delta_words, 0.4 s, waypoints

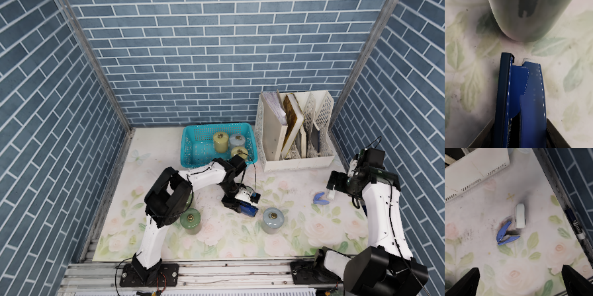R 439 710 375, 17 91 37, 91 0 -41, 90. L 61 851 373, 39 88 -26, -45 -6 -89, 45. Camera 883, -1 78 63, 100 2 0

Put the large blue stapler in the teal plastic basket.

R right 0 tipaway 0 L left 10 up 104 away 28 tipaway 2 ccw 10 tipright 3 close 17
